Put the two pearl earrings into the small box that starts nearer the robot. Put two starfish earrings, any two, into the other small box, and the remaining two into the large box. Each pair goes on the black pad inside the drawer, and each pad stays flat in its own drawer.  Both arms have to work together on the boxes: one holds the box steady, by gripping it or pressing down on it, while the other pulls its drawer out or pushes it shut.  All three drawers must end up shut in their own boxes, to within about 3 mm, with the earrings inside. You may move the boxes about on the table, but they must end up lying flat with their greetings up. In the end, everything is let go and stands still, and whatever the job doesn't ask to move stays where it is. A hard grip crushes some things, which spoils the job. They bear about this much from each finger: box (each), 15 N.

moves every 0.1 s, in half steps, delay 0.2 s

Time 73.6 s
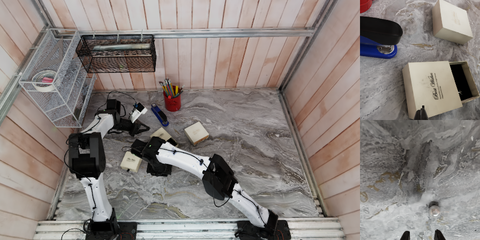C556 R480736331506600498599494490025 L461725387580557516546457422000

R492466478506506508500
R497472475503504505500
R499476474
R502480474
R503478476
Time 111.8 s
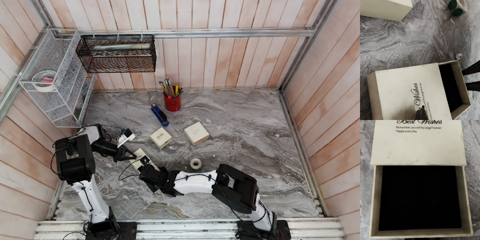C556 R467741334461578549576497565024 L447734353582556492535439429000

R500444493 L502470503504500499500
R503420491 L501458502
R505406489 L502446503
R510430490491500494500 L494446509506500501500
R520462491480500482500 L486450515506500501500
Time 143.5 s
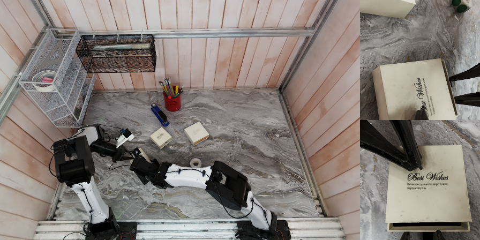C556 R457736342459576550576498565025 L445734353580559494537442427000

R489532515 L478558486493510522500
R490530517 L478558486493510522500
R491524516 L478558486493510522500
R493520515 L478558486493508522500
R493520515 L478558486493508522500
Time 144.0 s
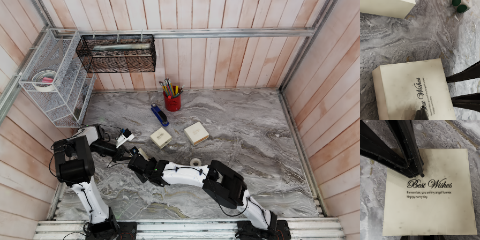C556 R456737343461578549576497565025 L445734353580559494537442427000

R493520515 L478558486493510522500
R498514508 L478558486493510522500
R502502499 L478558486493510522500
R507488493 L478558486493510522500
R513482486 L478558486493510522500
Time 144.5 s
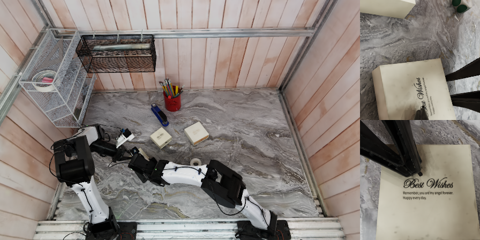C556 R456740344462579548576497565025 L445734353580559494537442427000

R518470480 L478558486495510521500
R522458475 L478558486495510521500
R518452477 L478558486495510521500
R518456480 L478558486495510521500
R518470477 L478558486495510521500
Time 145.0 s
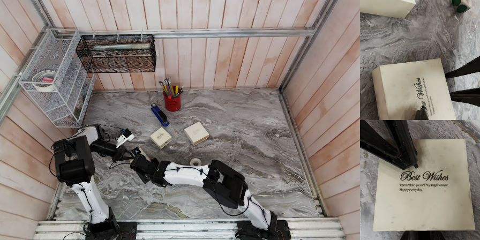C556 R458738343461578548576497565025 L445734353580559494537442427000

R523480474 L478558486495510521500
R524482471 L478558486495510521500
R525480473 L478558486495510521500
R523476474 L478558486495510521500
R523480477 L478558486495510521500
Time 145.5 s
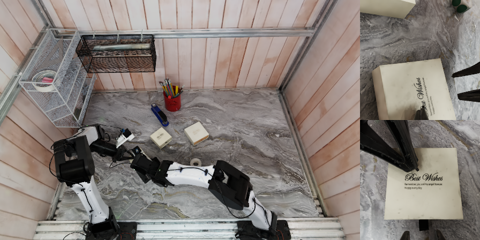C556 R459734342459577549576498566025 L445734353580559494537442427000

R521488478 L478558486495510521500
R521494481 L478558486495510521500
R521498481 L478558486495510521500
R519496482 L478558486495510521500
R519496482 L478558486495510521500
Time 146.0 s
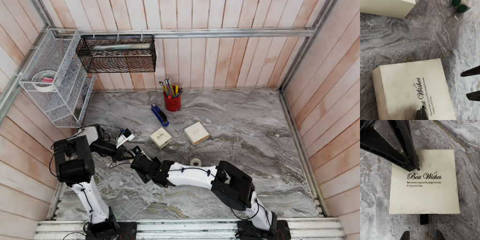C556 R459731341459577549576499565025 L445734353580559494537442427000

R514494485 L478558486495510521500
R509492492 L478558486495510521500
R505498497 L478558486495510521500
R504502499 L478558486495510521500
R502504499 L478558486495510521500
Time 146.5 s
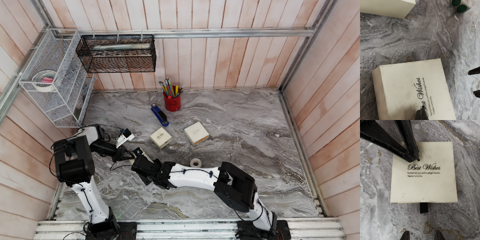C556 R461730339460578549576498565025 L445734353580559494537442427000

L478558486495510521500
L478558486495510521500
L478558486493510522500
R518474477500500500535 L493528490496504508500
R538446457500500500535 L508496497498498494500
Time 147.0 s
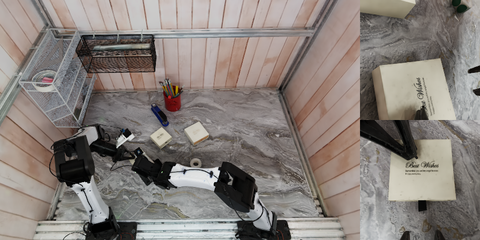C556 R462731339461578549576497565025 L445734353580559494537442427000

R554422438500500500518 L509474496497498492500
R557406434 L509452496497498492500
R561412436 L508430494498498494500
R568428436 L506410498501498494500
R551466458498504494500 L504410488504498495540
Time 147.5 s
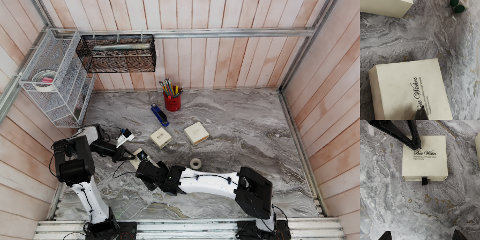C556 R469717329458577549575499566059 L445733352581558493537440429000

R532494480497504492500 L503422476501498494540
R519516499499504491500 L503440469498498494540
R512524504499502491500 L501452470498500494521
R508520504500502493500 L499460474500500493514
R503518505 L498464477
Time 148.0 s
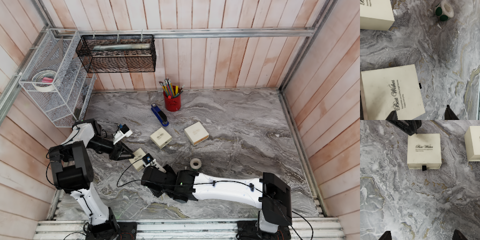C556 R476708321458576549576499565059 L446721351581558493537441428050

R501514504 L500466478
R499514503 L501466480
R499514503 L501468480
R498512501 L501470480
R500508500 L500476483
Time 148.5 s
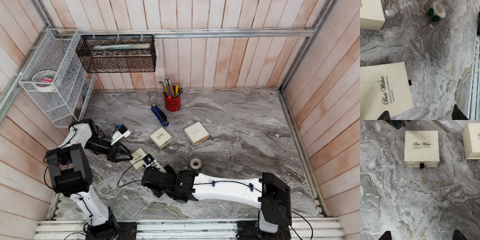C556 R476709322460577550576498565059 L445717348581558493536441428059

L500482486
L501486487
L502486489
L502486492
L502486492
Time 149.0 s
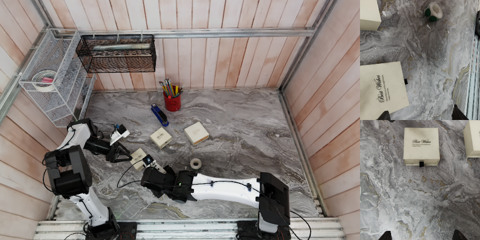C556 R476710322461578549576497565059 L445716347582557493535441428059

L502488492
L501490494
L502494499
hold
hold
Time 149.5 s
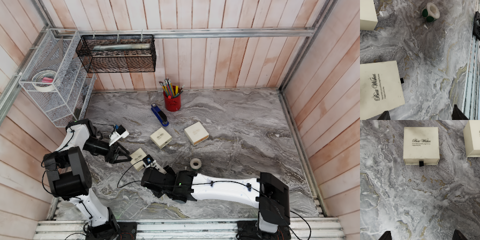C556 R476710321461578549576497565059 L445714345582557493535440428059

hold
hold
hold
hold
hold
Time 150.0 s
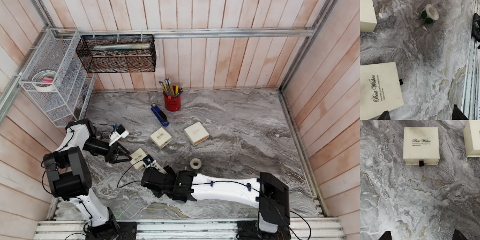C556 R476710321461578549576497565059 L445714346583556494535440428059

hold
hold
hold
hold
hold
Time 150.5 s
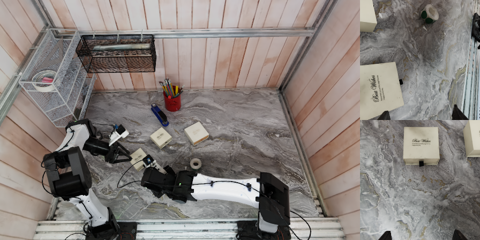C556 R476710321461578549576497565059 L445714346583556494535440428059

hold
hold
hold
hold
hold
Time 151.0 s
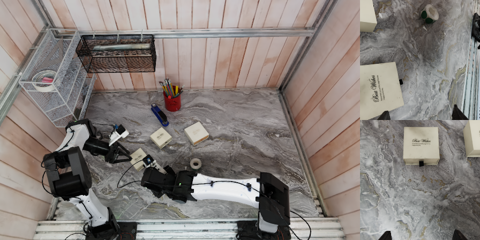C556 R476710321461578549576497565059 L445714346583556494535440428059

done
